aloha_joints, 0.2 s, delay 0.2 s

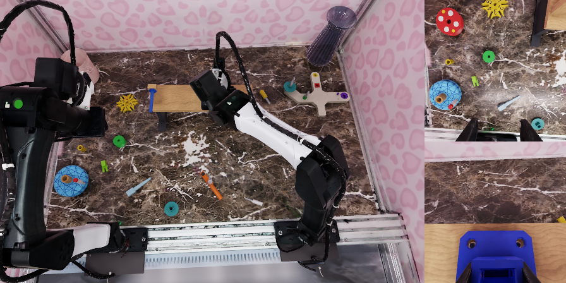R joints 41 112 93 -33 31 32, 437 -40 164, 71 -4 -71, -5 -100 1, 44. L joints -4 83 100 -89 -2 -4, 279 286 277, 28 1 -96, 0 -100 -1, 41. Camera 5 -2 879, 34 -1 -94, -4 -100 0
[-0.067, 1.457, 1.743, -1.562, -0.034, -0.072, 0.44, 0.713, 1.947, 1.616, -0.582, 0.537, 0.566, 0.48]

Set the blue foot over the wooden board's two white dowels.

[-0.067, 1.457, 1.743, -1.562, -0.034, -0.072, 0.43, 0.722, 1.949, 1.600, -0.569, 0.550, 0.571, 0.32]
